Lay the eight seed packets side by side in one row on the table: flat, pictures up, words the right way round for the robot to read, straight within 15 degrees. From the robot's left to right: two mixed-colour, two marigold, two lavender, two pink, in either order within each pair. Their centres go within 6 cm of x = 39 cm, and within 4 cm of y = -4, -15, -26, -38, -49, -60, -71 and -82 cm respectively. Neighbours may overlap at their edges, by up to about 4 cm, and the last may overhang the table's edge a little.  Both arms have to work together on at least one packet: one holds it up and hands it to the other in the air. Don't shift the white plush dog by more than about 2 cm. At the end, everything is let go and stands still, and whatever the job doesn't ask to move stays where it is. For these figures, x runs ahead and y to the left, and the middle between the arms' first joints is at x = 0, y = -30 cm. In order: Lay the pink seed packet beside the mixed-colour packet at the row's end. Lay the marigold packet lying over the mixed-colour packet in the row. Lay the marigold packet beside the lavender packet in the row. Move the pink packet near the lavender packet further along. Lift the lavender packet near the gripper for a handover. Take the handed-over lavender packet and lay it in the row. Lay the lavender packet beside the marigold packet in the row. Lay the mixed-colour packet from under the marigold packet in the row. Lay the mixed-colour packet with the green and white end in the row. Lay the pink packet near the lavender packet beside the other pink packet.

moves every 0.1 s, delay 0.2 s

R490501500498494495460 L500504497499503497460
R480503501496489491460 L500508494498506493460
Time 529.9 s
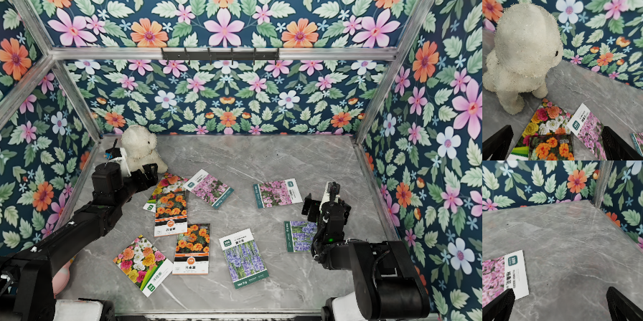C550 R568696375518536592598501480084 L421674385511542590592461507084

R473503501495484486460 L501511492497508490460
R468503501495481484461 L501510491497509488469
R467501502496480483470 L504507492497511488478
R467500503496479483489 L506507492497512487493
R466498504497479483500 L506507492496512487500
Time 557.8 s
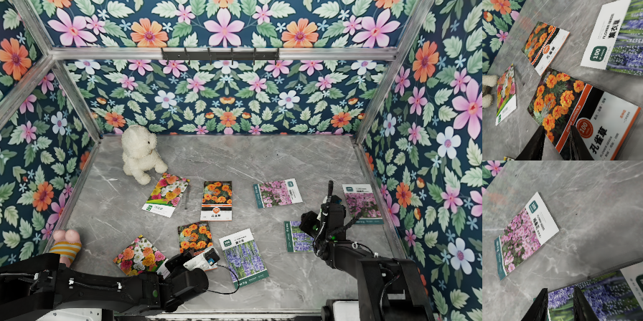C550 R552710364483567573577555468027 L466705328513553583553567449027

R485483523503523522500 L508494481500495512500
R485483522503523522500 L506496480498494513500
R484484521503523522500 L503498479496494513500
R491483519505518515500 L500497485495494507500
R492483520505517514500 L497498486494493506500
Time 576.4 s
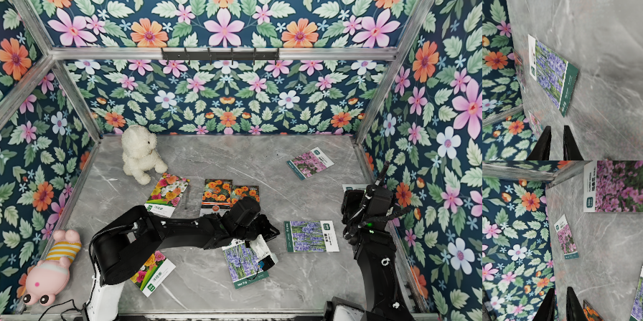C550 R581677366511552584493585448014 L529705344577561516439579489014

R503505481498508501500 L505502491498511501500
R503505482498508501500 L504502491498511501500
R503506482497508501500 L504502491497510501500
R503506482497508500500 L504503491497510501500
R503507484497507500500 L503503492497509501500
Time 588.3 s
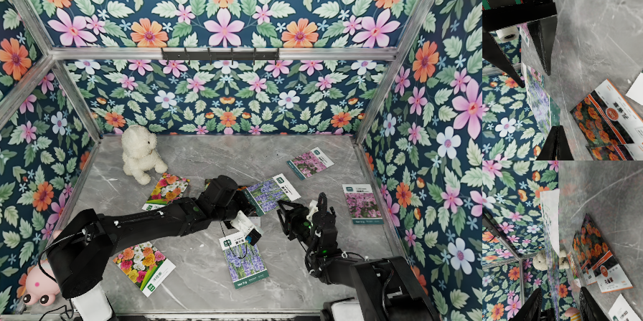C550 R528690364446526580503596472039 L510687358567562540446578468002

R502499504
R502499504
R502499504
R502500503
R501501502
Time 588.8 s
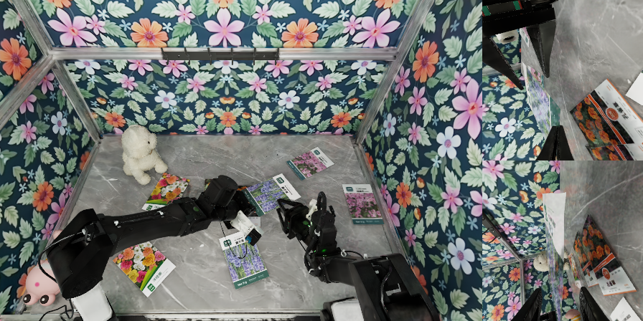C550 R529690364447525581503596472039 L510687358567562540446578468002

hold
hold
hold
hold
R500499500500500500460
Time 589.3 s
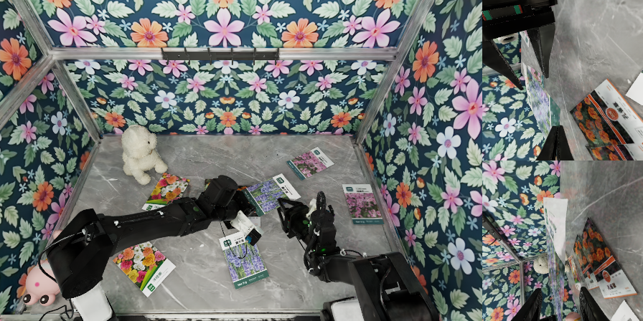C550 R529690365448525582503596472039 L510687358567562540446578468002

R500499500500500500460
R500500500500500500482
hold
hold
hold
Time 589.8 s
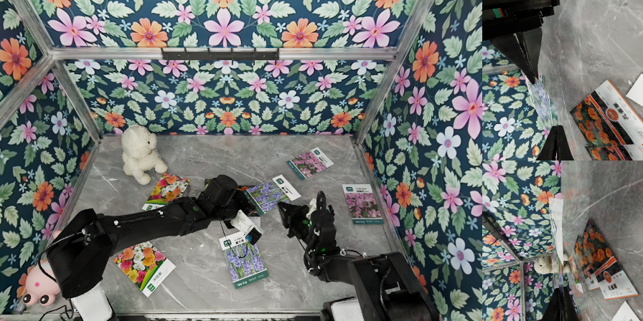C550 R529690365448525582503596472003 L510687358567562540447578467002

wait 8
L500501500500500501514
L500501499500500501514
L500501499499500500510
L500500499498498499500
L500499499497498498500
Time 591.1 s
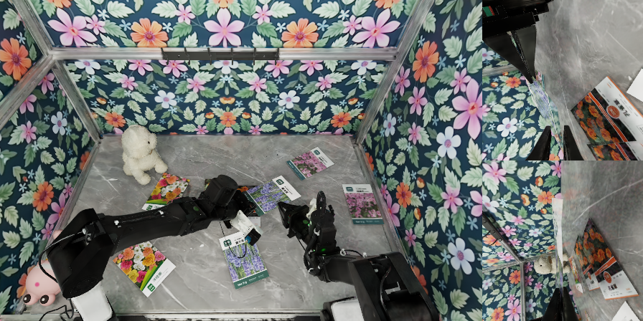C550 R529690365448525582503596472003 L510687358566563541445578471015

L501499499497498498500
L492495495497498498500
L485491490498499498500
R503502504498492499498 L476489487498499499500
R506504508497484497498 L471484485499498498500
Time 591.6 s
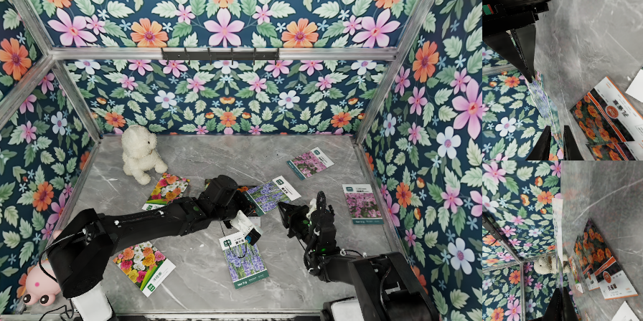C550 R529690365448525581503596472003 L508688357565564540445577468015

R508505512497477495498 L466484490500496497500
R506508509497472493498 L462490492500494498500
R500511502497469493498 L457499496500492498500
R499513498496469494498 L455503499500490498500
R497513493496475496498 L465502501501492498500
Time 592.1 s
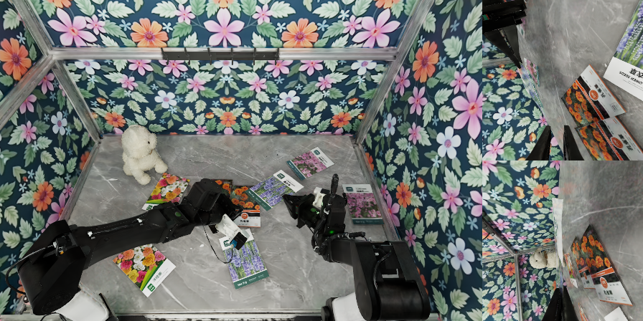C550 R534689373435530570514595472003 L496686353563564544447577465015

R498513492496476496498 L467500505502491497500
R500513492497477496498 L466499508503490497500
R502511495497479496498 L465500508503489497500
R504511495497479496498 L462500509504488497500
R504512493497478497498 L462500509504488496500
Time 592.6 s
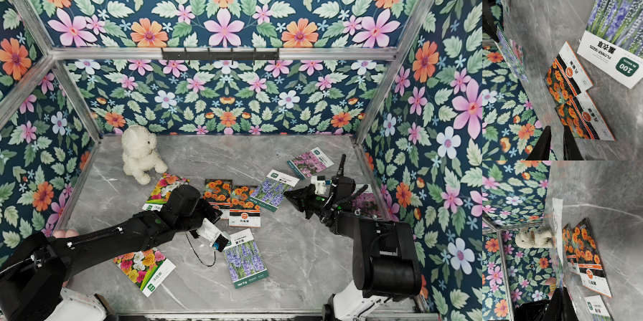C550 R535692377421537548529593477002 L479692354556566550451575455015

R504512493496479498498 L464500508504489496500
R504512491496479498498 L463501509504489497500
R504511489496478498498 L463501509505489497500
R504509488496480499498 L465501508504489497500
R505509488495480499498 L463502508504489497500
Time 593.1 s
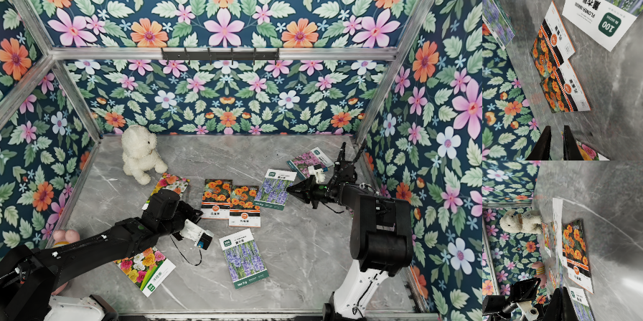C550 R538694382415544529542590486002 L463696356547566558459575449015

R505509486495480500498 L463502508505489497500
R504507487495481500498 L465502508505490497500
R505511485494484500498 L465502507504490498500
R505514483493485500498 L464502508505491498500
R505516485493488500498 L467501507505492498500
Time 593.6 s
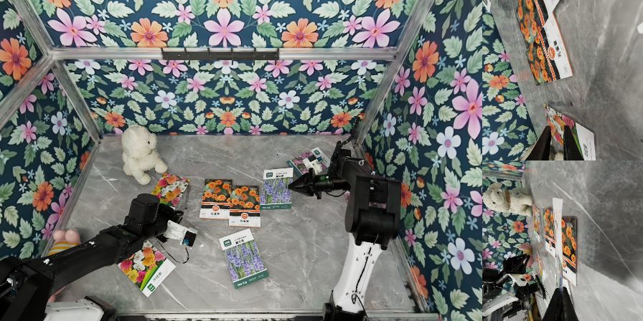C550 R539697385413547512547588498002 L449700358538566564467575443015

R505521486493491500498 L466503505505492498500
R504524485493493500498 L469502505505493498500
R504524487494495501498 L471501506505494498500
R504518490494497501498 L482497504505497498500
R503516491494499502498 L487497504505499498500
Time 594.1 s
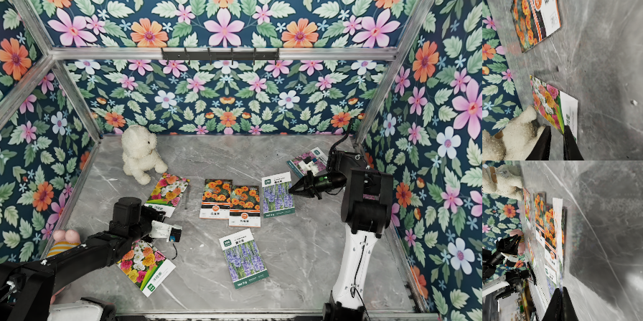C550 R540704383413550501550587504002 L432705360527566570476575438015

R503514491494500502498 L489500502504499499500
R503515492494501502498 L487502502504499499500
R503516492495501502498 L489502501503499499500
R503516492495501502498 L491502501
R502516490494501502498 L493500501503500499500
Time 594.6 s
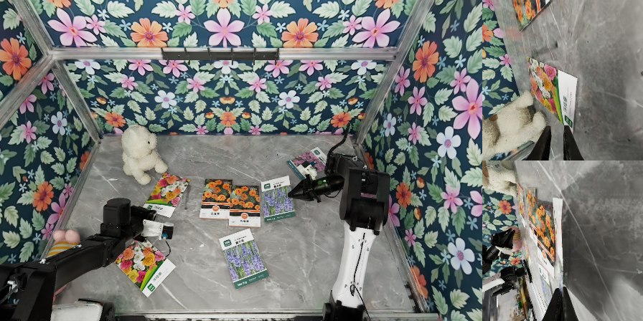C550 R540708383413550499550587505002 L426706361523565573481576438015

R502516489493501502498 L494501501
R502518490493501502498 L494501500502500499500
R503520490493501501498 L494501500
R503520490493500501498 L496501500
R503519489494500500498 L499500499
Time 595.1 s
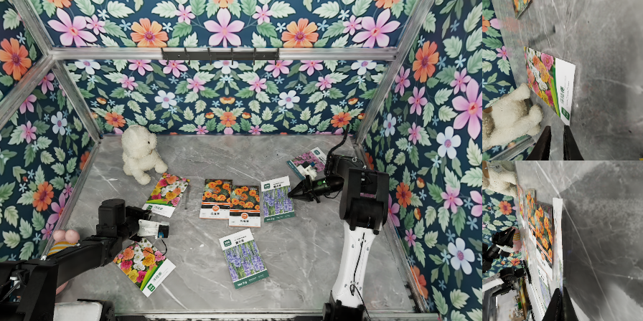C550 R540709384412548500548587505002 L422706362521564574483577438015

R504518489494500500499 L502500498
R504518489494500499499 L503499498
R504518489494500499499 L502499498
R504518489494500499499 L502499498
R504516490495499498499 L502499499
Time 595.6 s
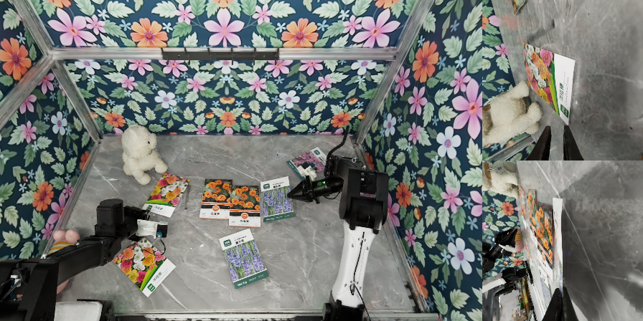C550 R540710384412547500547588504002 L421707362521564574483577438015

R503514491496498497499 L501497500
R502512492497498496499 L501497501
R502511493498498495499 L500498501
R503510494498498495499
R503509495498498495499
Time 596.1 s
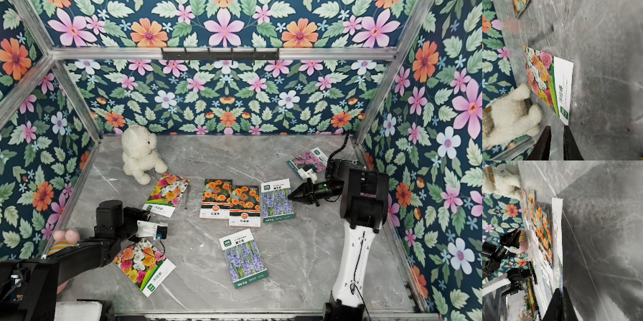C550 R540711382410543500543590500002 L422707362523563574482578440015

R504509496498498495499
R504508496498498495499
R504508496498498495499
R503508496498498495499
R503508496498498495499
R503508497498498495499
R504508497498498495499
R504508497498498495499
R504508497498498495499
R503508497499498495499
R504508497498498495499
R504508497498498495527
R504508497499498495527
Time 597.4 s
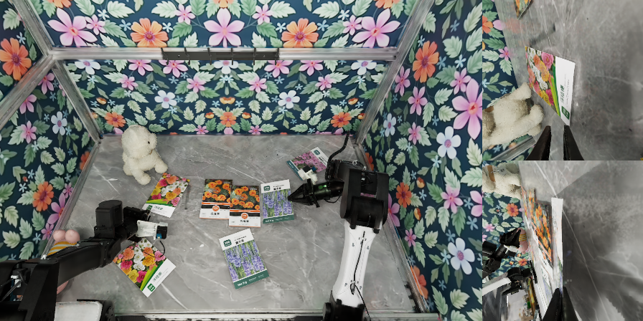C550 R540711382410543500543590500002 L422707362523563575482578440015

R500500501499500500518
R498494504
R498494504
R498494504
R507487504503501502500
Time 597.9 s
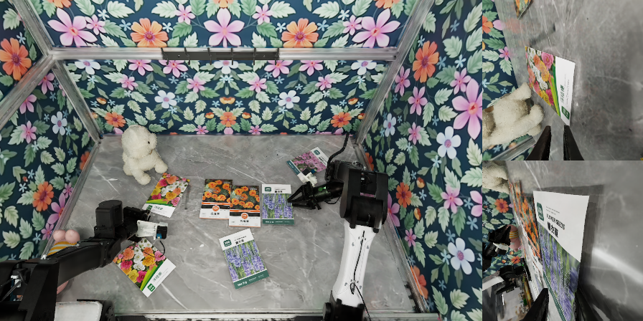C550 R542715380413549496549587500026 L422707362523563575482578440015

R515479504505499502500
R519467503507498502500
R523456504509500504500
R512451499514501507500
R498447495519501510500
R484445491525501510500
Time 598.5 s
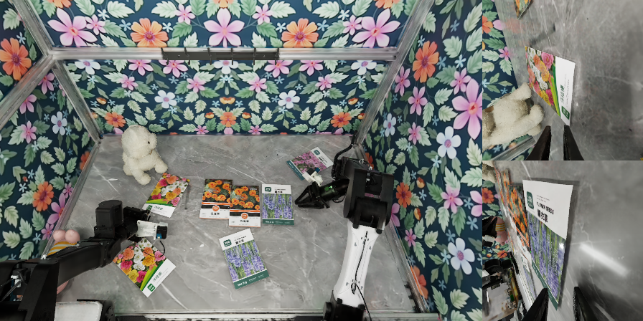C550 R551715378419558492557582509027 L422707362523563575482578440015

R478444493532501510500
R476446498537501509500
R475450501540500508500
R474452502540499508500
R474453502540498508500
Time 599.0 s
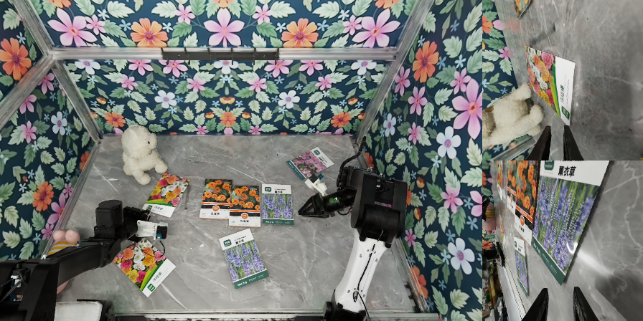C550 R549710365422562500560575529027 L422707362523563575482578440015

R475453502540497507500
R474453500539496506500
R474453498538495505500
R473453497537493505500
R473454495536492504500
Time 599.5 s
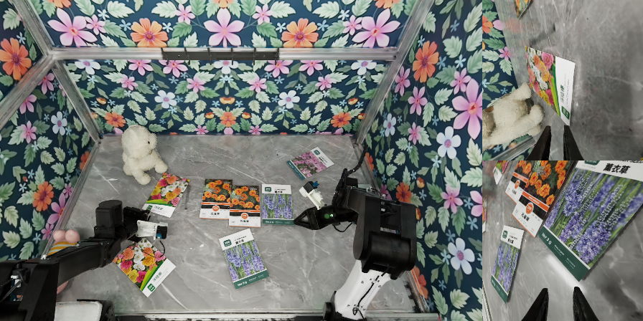C550 R544708357428567517563554556027 L422707362523563575482578440015

R472455493535491503500
R472456490534490502500
R471457489533489501500
R471460487532488500500
R470463484530487500500
